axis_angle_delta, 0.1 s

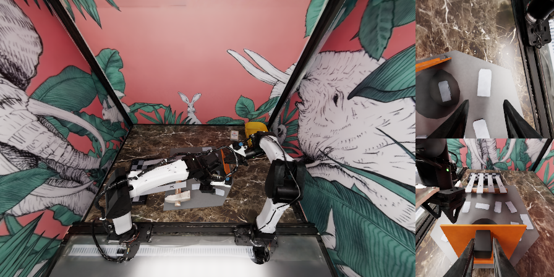R 317 -172 186, -10 89 -45, 99 12 0, 24. L 192 -99 122, -7 -41 -91, -99 15 1, 53. Camera -43 -67 796, 64 1 -77, 3 -100 1

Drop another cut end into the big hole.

right position: -0.1 0.2 -0.1; rotation: -0.53 0.36 0.77 0.6; gripper: 1.0
left position: 0.1 -1.9 -2.2; rotation: 0.85 -0.17 -0.49 7.9; gripper: 5.4
